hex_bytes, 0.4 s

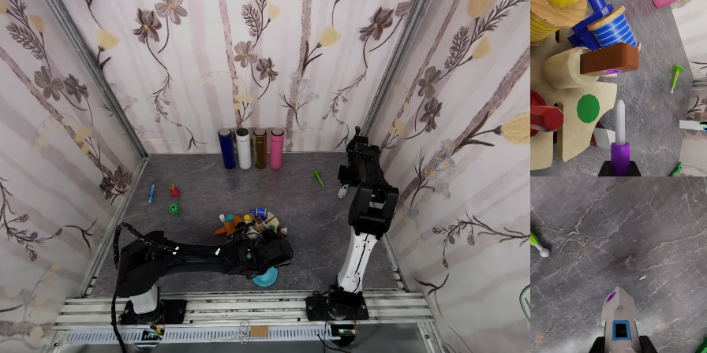R 354 765 597, 6 98 20, 95 0 -31, 22. L 23 755 364, 22 56 80, 49 -77 40, 10. Camera 877, 0 77 64, 100 0 0

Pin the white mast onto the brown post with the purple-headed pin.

6F45C26988137F27C4FFF800800800800800800FFF
